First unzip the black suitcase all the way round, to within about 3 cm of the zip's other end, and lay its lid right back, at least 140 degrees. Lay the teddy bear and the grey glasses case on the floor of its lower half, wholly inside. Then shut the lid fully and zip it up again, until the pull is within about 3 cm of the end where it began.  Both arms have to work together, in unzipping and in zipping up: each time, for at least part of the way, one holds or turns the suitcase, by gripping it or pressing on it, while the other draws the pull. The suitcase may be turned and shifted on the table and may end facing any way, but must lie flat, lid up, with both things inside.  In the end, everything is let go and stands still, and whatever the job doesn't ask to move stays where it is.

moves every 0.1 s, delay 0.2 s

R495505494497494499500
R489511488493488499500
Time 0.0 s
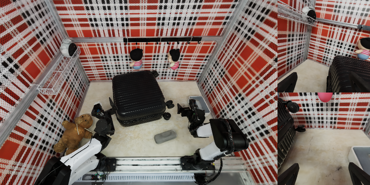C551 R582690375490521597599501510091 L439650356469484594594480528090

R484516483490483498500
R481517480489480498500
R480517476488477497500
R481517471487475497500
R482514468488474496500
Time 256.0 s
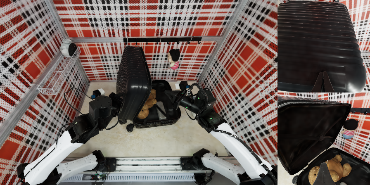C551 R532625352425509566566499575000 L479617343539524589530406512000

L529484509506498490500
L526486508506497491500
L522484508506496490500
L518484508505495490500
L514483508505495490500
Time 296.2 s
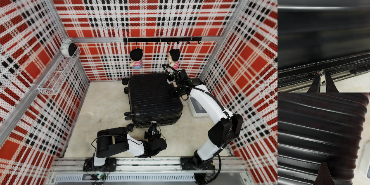C551 R552664376484589542594501535000 L521694337513521597599500487008

R508534479484501493500 L536502502498502502492
R508534479484501493500 L535503501497502502492
R508534479484501493500 L534504500497503502492
R508534479484501493500 L530506499495502503492
R508534479484501493500 L527507498493502503492
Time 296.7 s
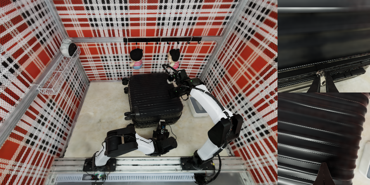C551 R552664376484589542594501535000 L534694339512521597599500488008

R508534479484501493500 L524507497491502503492
R508534479484501493500 L522506497490503503492
R508534479484501493500 L524503498490503502492
R508534479484501493500 L526500500491504501492
R508534479484501493500 L529497501496504500492
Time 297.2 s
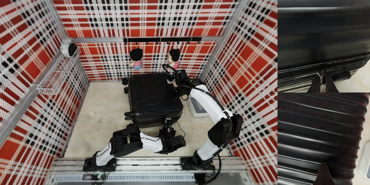C551 R552664376484589542594501535000 L543694340510526596599500490008

R508534479484501493500 L528495501500504500492
R508534479484501493500 L526494501503503499492
R508534479484501493500 L522493501504503499492
R508534479484501493500 L519493501507501499492
R508534479484501493500 L517492501508500499492
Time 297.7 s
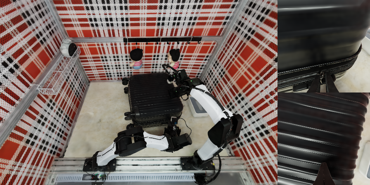C551 R552664376484589542594501535000 L551694341512528595599500487008

R508534479484501493500 L516492500509499499492
R508534479484501493500 L512492500508499500492
R508534479484501493500 L509494499507498500492
R508534479484501493500 L507496499506498501492
R508534479484501493500 L507498499505498501492
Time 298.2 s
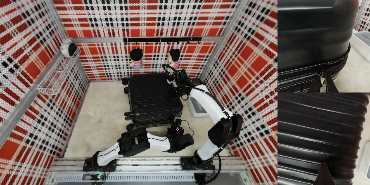C551 R552664376484589542594501535000 L556694342514522597599500486008

R508534479484501493500 L504498499504498501493
R508534479484501493500 L502498498503498502493
R508534479484501493500 L500498498503498502493
R508534479484501493500 L499498498502498502492
R508534479484501493500 L500500500500500500492
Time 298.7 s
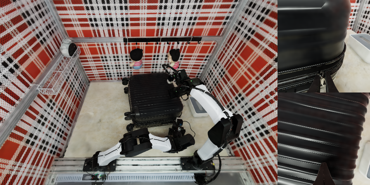C551 R552664376484589542594501535000 L558694342513519597599500486008

R508534479484501493500
R508534479484501493500
R508534479484501493500
R508534479484501493500
R508534479484501493500
R508534479484501493500
R508534479484501493500
R508534479484501493500
R508534479484501493500
R508534479484501493500
R508534479484501493500
R506527483488501495500
R505520487493501497500
R503514491497500498500
R502507495502500500500
R500496497507499502500
R499485498512498505500
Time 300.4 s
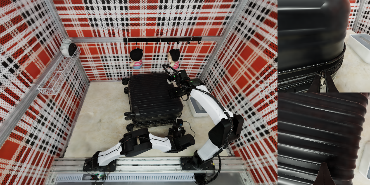C551 R552664376483588544594501535000 L558694342513519597599500486008

R502474500516498508500
R505465504521498512500
R516466504521499515500
R528470503520500517500
R522480504515499514500
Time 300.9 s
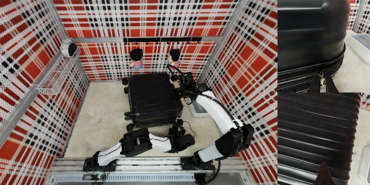C551 R555656374475578558593504536000 L558694342513519597599500486008

R522488503514498514500
R524495503514498515500
R523500501512498514500
R525503501513500515500
R522506501515499516500
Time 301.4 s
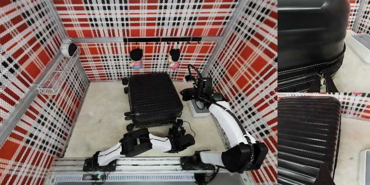C551 R570654372466564569594515532000 L558694342513519597599500486008

R518509499514498514500
R517513498514499515500
R513514498515499516500
R508511498513499514500
R506514496512500514500
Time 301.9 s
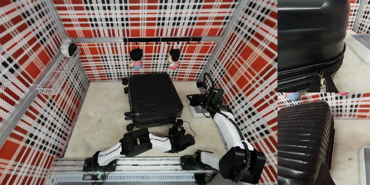C551 R580663369459549577591528531000 L558694342513519597599500486008

R502515495513500515500
R501514495511500512500
R499515495508500511500
R497509497508500509500
R497514496505500508500
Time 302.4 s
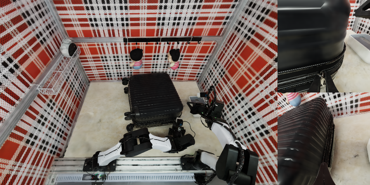C551 R582674365454537581586540531000 L558694342513519597599500486008

R496516495502501507500
R495513497501502505500
R494512497500502504500
R496510498500502503500
R495507499
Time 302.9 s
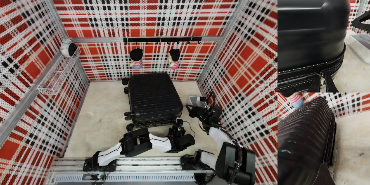C551 R581680363453532582584546530000 L558694342513519597599500486008

R494506499499501501500
R492506498
R492506498499500500500
R492506497
R495506497
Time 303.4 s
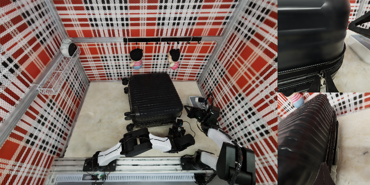C551 R578681363452532582583547531000 L558694342513519597599500486008

R497505497
R500504498
R500503499
R500503499
R499503499
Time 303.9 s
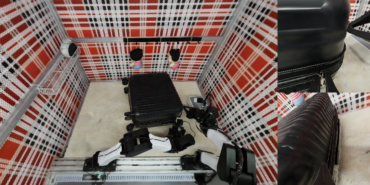C551 R577682362451532581583547531000 L558694342513519597599500486008

R499502499
hold
hold
hold
hold
